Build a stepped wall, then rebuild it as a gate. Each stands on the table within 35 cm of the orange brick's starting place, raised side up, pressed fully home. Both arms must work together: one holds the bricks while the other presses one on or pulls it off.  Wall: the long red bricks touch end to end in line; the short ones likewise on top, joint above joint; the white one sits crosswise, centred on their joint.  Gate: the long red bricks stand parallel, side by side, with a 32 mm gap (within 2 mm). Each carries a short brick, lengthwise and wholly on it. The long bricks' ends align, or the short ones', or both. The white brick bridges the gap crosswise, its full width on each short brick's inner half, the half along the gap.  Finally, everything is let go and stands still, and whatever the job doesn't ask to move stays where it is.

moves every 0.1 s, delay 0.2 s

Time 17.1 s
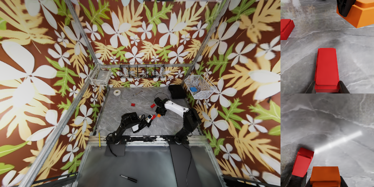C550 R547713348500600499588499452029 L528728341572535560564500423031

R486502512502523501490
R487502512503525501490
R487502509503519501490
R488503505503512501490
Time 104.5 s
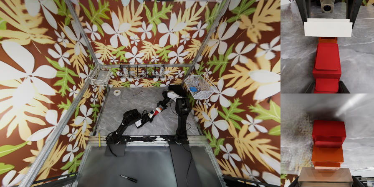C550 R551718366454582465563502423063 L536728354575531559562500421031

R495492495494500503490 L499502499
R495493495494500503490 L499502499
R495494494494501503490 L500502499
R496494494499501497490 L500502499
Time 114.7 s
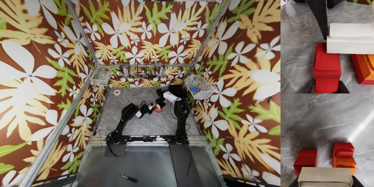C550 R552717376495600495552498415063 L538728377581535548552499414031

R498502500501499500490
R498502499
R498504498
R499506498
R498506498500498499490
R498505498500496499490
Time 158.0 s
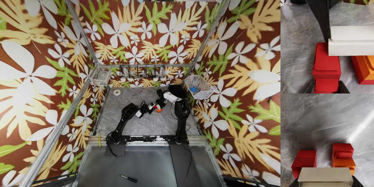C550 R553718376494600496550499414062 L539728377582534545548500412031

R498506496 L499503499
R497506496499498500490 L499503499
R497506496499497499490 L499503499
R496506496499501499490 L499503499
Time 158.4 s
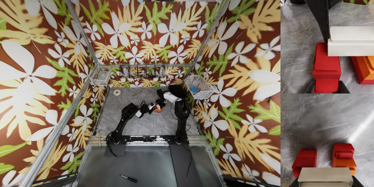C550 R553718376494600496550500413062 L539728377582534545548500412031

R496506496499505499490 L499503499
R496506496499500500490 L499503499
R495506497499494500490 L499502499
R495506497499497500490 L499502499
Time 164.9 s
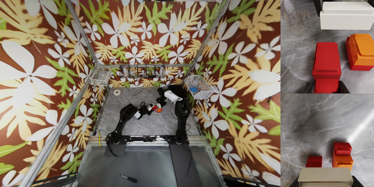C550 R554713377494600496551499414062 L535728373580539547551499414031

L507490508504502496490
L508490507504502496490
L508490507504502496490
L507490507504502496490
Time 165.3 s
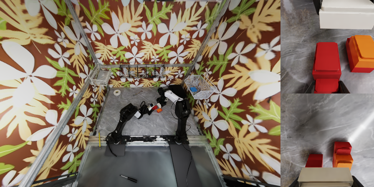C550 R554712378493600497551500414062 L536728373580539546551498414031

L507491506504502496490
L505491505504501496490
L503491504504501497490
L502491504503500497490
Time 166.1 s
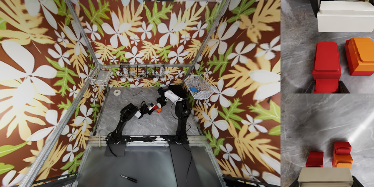C550 R554713377494600497551500414062 L537728374581538545549498413031

L502491503503500498490
L502491503503499498490
L502492503502499498490
L501493502
L501495502
L500496501
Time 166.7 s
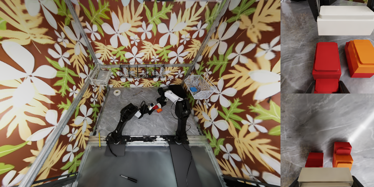C550 R554713377493600497551500414062 L538727374582537545549499413031

L500497501
L500497501
L500497501
L500498501
L500498500
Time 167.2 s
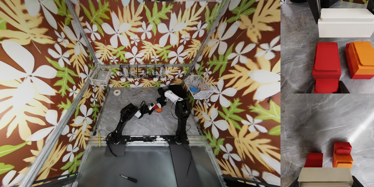C550 R554713377493600497551500414062 L538726374582536545549499413031

L500498500
L500497500
L500498500
L501498500
L501498500
L501499502
L502500506
R499503499 L502502506
R498506499 L501505506
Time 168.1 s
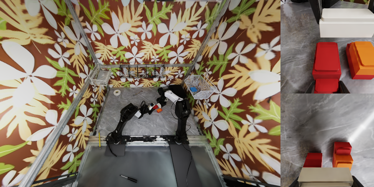C550 R554713377493600497551500414062 L538726375581536546549500413031

R497508498500501500490 L499512504
R497506500 L498514502
R496507499 L499516502
R495507498 L500516503
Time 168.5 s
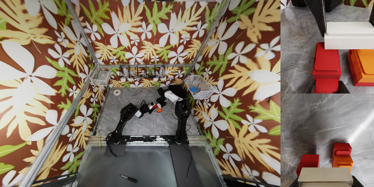C550 R554714377494600496551500414062 L539724376582534547550500413031

R495506498 L500515503
R495505497 L500513502
R495504498 L499511501
R495503498 L499510501
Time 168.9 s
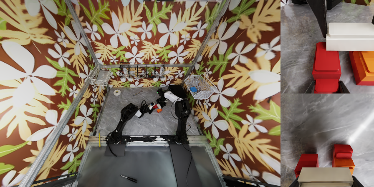C550 R554716377494600497550500413062 L539726377581535547550500413031

R496502498 L500509501
R496501498 L500508501
R496501498 L500508500
R496501498 L499508499
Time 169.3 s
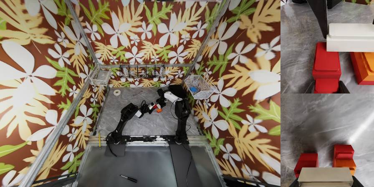C550 R554717377493600497550501413062 L539727377581535547550500413031

R497500499 L499507498
L499505498
L499503498
L499503498
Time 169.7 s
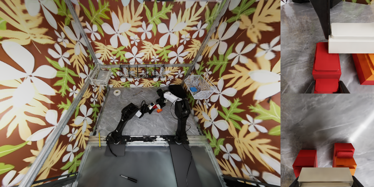C550 R553717376494600497550500413062 L539728377581535547550500413031

L499503499
L499503499
L499503499
L499503499
L499503499
L499503499
L499503499
L499503499
R499502499 L499503499
R498503498 L499503499
R497504497 L499503499
R497505496 L499503499
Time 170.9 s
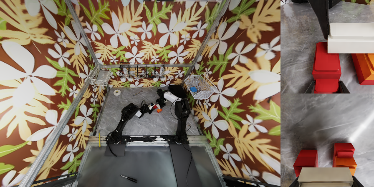C550 R553717376493600497550500413062 L539728377582535546549499413031

R497504497 L499502499
R497502498 L499502499
R498504497499500500490 L499502499
R499506496 L499502499
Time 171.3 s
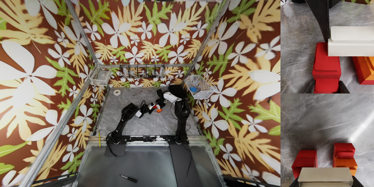C550 R552718376494600497550500413062 L539728377582535546549499413031

R498506495499498499490 L499502499
R498506495499497499490 L499502499
R497506496498501499490 L499502499
R497506496498505499490 L499502499
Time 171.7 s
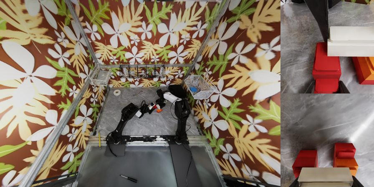C550 R552718376494600497549501413062 L539728377582535546549500413031

R496506496498500500490 L499502499
R496506496498494500490 L499502499
R496506497498497500490 L499502499
R496506497498502500490 L499502499
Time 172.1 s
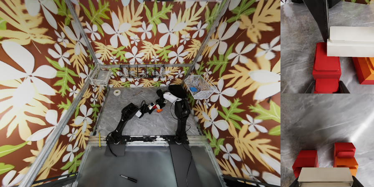C550 R552718376494600497548500412062 L539728377582535546549500413031

R496506497498499500490 L499502499
R496507497498494500490 L499502499
R496508497498497500490 L499502499
R497509497497501500490
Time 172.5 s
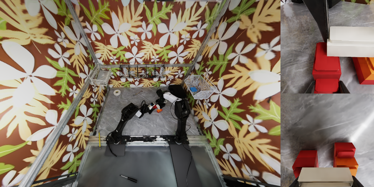C550 R552718376494600497547500412062 L539728377582535546549500413031

R497510496497499499490 L499502499
R498512496497496499490 L499502499
R498513495497497499490 L500502499
R499514494496499499490 L499502499
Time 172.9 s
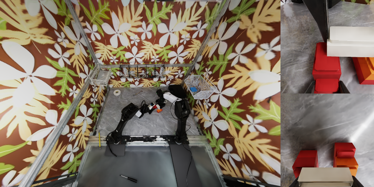C550 R552718376494600497548500412062 L539728377582535546549500413031

R500515493495499500490 L500502499
R500517491494498501490
R500518491493498503490
R501519490492498504490
R501519490492498503490 L499502500
R500519489493498502490
R500519490496498495490
R501519490499498490490
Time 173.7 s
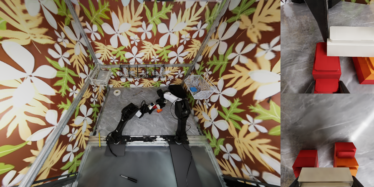C550 R552718376491600496548501412062 L539728377582535546549500413031

R501519490499498490490
R502519490498498492490
R503519491494499499490
R504517492490500505490
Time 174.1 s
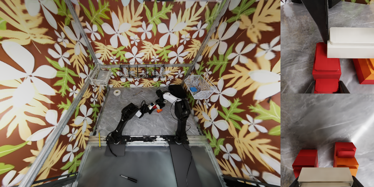C550 R551718375497600500550501413062 L539728377582535546549500413031

R503515492491500503490
R502514492493499500490
R501509493495499498490
R502505495496499498490
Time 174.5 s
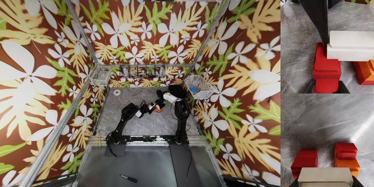C550 R551719376493600498549502413062 L539728377582535546549500413031

R502505495496499498490
R502505495496499498490
R502505495496499498490
R502505495496499498490
R502505495496499498490
R502505495497499499490
R502505495
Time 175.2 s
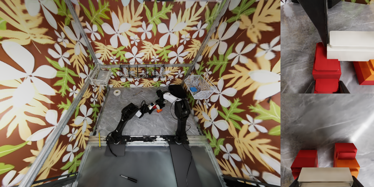C550 R551719376493600497549501413062 L539728377582535546549500413031

R502505495
R501505495
R501505495
R501505495
R502505496
R501505496
R501502496498500499521
R501500496498500499521
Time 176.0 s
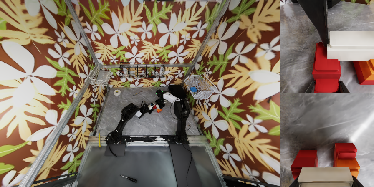C550 R551719376494600497549501413062 L539728377582535546549500413031

R501498496498500499519
R499492501
R499486502 L500500500500501500515
R499480502 L500499500500501500515
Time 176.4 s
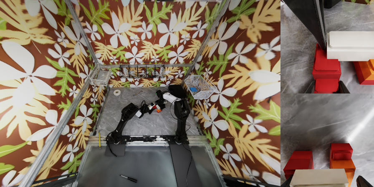C550 R552720374495600494550498413082 L539728377582535546549500413031

R500467504 L500498499500501500514
R499454512505501502500 L502493502
R500445517507501503500 L498492501
R502443516508501503500 L495491500
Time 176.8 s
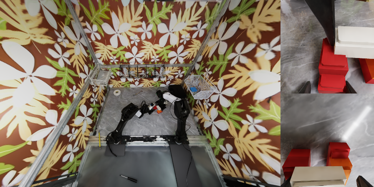C550 R553716371497599488550491414082 L538729376582537544548499412045

R502456513507501503500 L489488496
R502469511507501502500 L484485494
R502478510507502502500 L481478492
R500480513508502503500 L483473492503500498500
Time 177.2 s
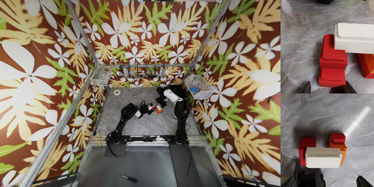C550 R553707372497599488551492414082 L536729375581538545549498413045

R499480515509502503500 L487469493504501497500
R499481517510502503500 L493466496506501495500
R499482515509502503500 L498463499508502494500
R499486511508501503500 L503462503509502493500
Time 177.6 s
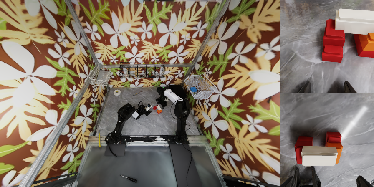C550 R553706372497599487551490414082 L527729371579543544550496414045

R499489508506501502500 L505460505510502492500
R498491506505500502500 L507457506510502491500
R498496504 L507455506511502491500
R499500502 L507453506512502491500
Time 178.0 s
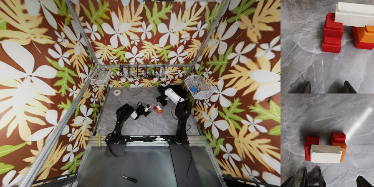C550 R553702374495600493550496414082 L524729368578546543551495414045

L508451507512503490500
L509451508513503490500
L511453510513503490500
L512456510513502490500
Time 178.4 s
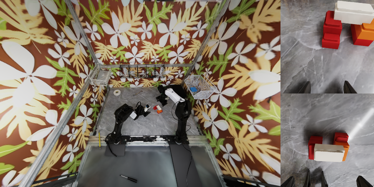C550 R553702375494600495550499413082 L522728367577547543551494414045

L513458510513502490500
L513458510513502490500
L514457510513502490500
L513459510513502490500
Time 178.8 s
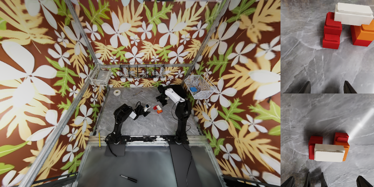C550 R553702375494600495550499413082 L522727367577547543551494414045

L512465509512502491500
L510475508509502493500
L507483506506501495500
L505489504504501497500
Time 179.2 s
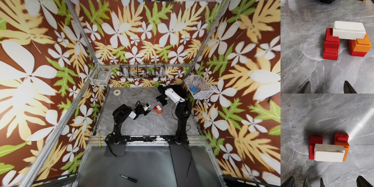C550 R553702375494600495550499413082 L523720368580540545550497413045

L502495502
hold
hold
L500502499
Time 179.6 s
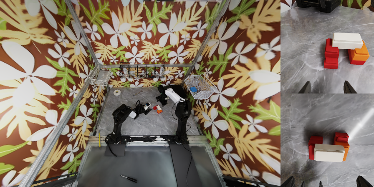C550 R553702375494600495550499413082 L525716370582535546549499413045

L500502499
hold
L499502500
L499502500
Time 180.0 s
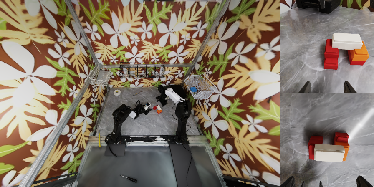C550 R553702375494600495550499413082 L525716370582535546549499413045

hold
hold
hold
hold
